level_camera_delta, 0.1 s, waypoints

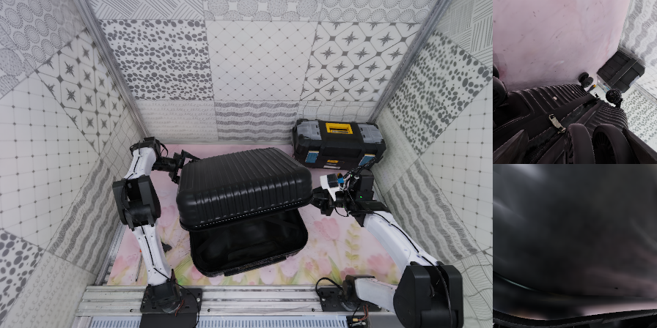R 196 634 372, -99 9 13, 13 1 99, 0. L -216 748 567, 80 56 22, 28 -67 69, 87. Camera 887, 1 78 62, 100 -1 0

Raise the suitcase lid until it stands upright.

R497486506505499500500 L461456485526506501501
